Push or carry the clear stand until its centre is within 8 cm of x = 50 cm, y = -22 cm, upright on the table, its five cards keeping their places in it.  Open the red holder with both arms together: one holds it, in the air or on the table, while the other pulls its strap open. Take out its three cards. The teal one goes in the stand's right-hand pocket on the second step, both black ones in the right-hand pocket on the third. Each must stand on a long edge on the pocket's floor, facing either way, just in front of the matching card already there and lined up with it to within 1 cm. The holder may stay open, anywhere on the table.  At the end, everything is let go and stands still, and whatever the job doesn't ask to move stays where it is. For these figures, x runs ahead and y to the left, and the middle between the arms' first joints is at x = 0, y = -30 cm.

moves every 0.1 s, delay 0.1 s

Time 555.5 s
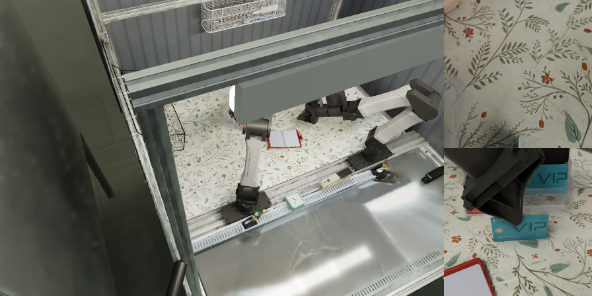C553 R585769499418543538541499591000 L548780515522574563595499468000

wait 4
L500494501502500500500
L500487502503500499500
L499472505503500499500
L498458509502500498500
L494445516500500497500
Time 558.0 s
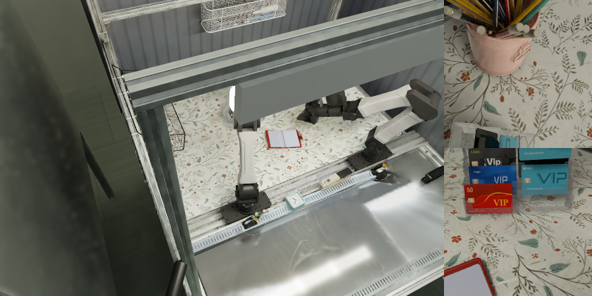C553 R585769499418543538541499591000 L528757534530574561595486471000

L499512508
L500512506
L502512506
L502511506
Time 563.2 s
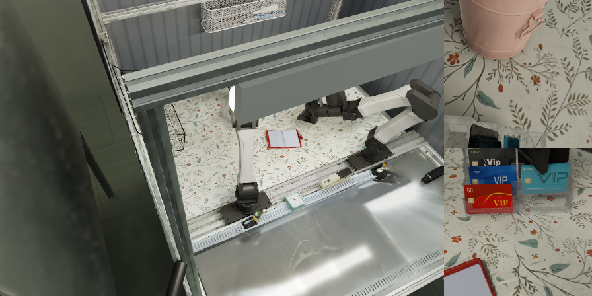C553 R585769499418543538541499591000 L530774535535573559593479470000

L502503500
L502502500
L502502500
L501503500
L500502500
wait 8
L500500500
L500499500
L500499500500500499514
L500499500500500499509
L500499500500500500508
L500497500
L499493500
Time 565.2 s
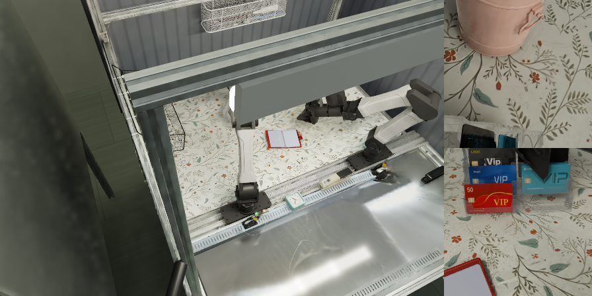C553 R585769499418543538541499591000 L530776535536573558593478470005

L499492501
L499492501
L499492501
L499492501
L499492501
L499492501
L499493501
L499493500
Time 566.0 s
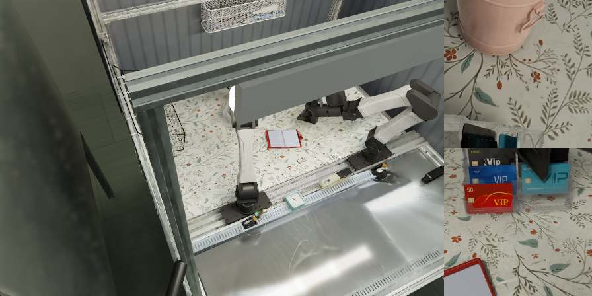C553 R585769499418543538541499591000 L530776535536574558593478470006

L499493501
L500493500
L500495500
L500497500
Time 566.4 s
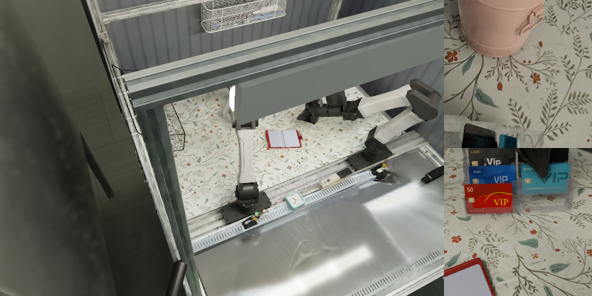C553 R585769499418543538541499591000 L530774535535573558593479470006

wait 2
L500502500
L500502500
L500502500
L500502500
L500502500
L500502500
L500502500
L501502500
L501499500
L500495501501500500500
L499492501
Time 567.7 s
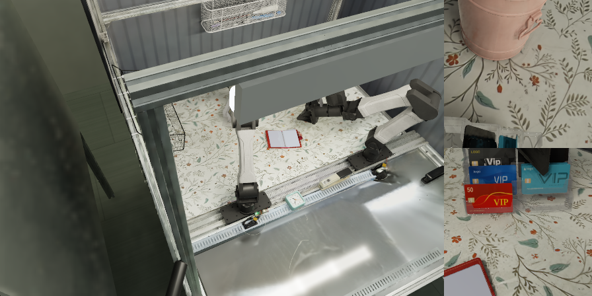C553 R585769499418543538541499591000 L530774535535573559593479470006

L499488502502500500500
L499484502503500500500
L499480502505500500500
L499476502506500500500
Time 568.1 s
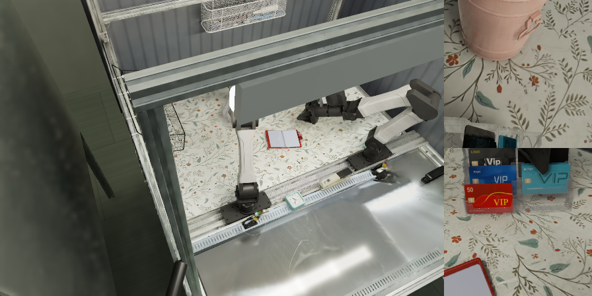C553 R585769499418543538541499591000 L530772535535573559593479470006

L499472502506500500500
L499466501507500500500
L499463499508500500500
L500463486505500500509
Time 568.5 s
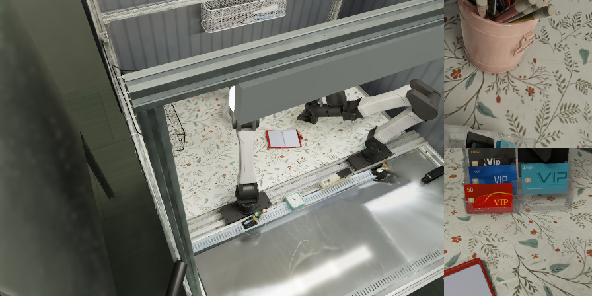C553 R585769499418543538541499591000 L530765536535569563593481469006

L501465473502500500509
L500477470
L501488464496500499507
L500498462493500499507
